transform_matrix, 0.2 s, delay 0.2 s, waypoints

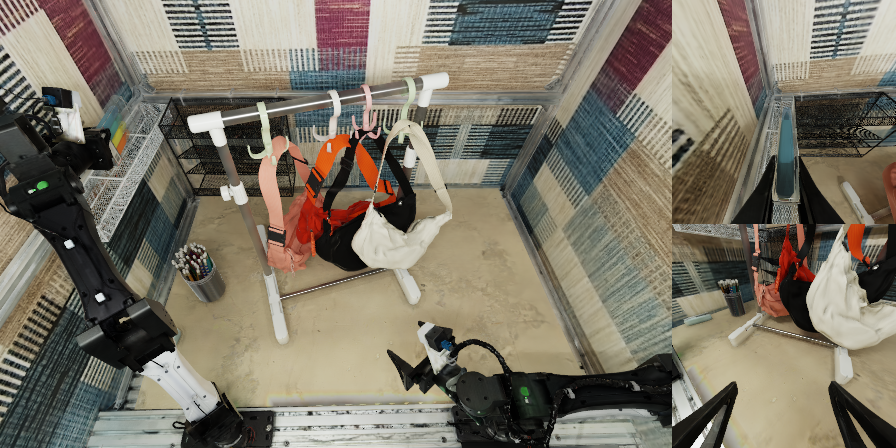R 133 -96 174, 77 59 -24, 61 -79 0, 92. L 465 528 477, 98 2 -20, 0 -99 -11, 19. Camera -110 55 881, 62 0 -78, -2 -100 -1
right matrix: 0.193 0.610 0.768 0.133 0.147 -0.792 0.592 -0.096 0.970 -0.001 -0.242 0.174; gripper: 0.092
left matrix: 0.203 0.000 0.979 0.465 -0.109 -0.994 0.023 0.528 0.973 -0.112 -0.202 0.477; gripper: 0.019

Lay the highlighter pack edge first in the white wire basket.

right matrix: 0.199 0.609 0.767 0.133 0.135 -0.793 0.594 -0.096 0.971 -0.015 -0.240 0.174
left matrix: 0.260 0.018 0.965 0.460 -0.126 -0.991 0.052 0.531 0.957 -0.135 -0.256 0.443; gripper: 0.000
